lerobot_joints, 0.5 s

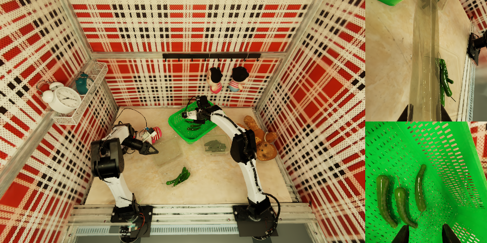R joints 26 137 127 -45 0 -68, 545 -37 119, 52 27 -81, 85 -2 53, 37. L joints 7 108 73 -75 55 60, 292 206 118, -9 -85 -52, -64 -36 68, 26. Camera -118 59 880, 64 -1 -77, -1 -100 1
{"right_j1.pos": 25.9, "right_j2.pos": 136.6, "right_j3.pos": 126.7, "right_j4.pos": -44.6, "right_j5.pos": -0.3, "right_j6.pos": -67.6, "right_grip.pos": 39, "left_j1.pos": 7.2, "left_j2.pos": 108.3, "left_j3.pos": 72.8, "left_j4.pos": -74.6, "left_j5.pos": 55.0, "left_j6.pos": 60.3, "left_grip.pos": 28}

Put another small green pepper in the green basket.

{"right_j1.pos": 37.8, "right_j2.pos": 118.8, "right_j3.pos": 111.1, "right_j4.pos": -60.2, "right_j5.pos": -6.6, "right_j6.pos": -63.0, "right_grip.pos": 39, "left_j1.pos": 7.2, "left_j2.pos": 108.3, "left_j3.pos": 72.8, "left_j4.pos": -74.6, "left_j5.pos": 55.0, "left_j6.pos": 60.3, "left_grip.pos": 28}
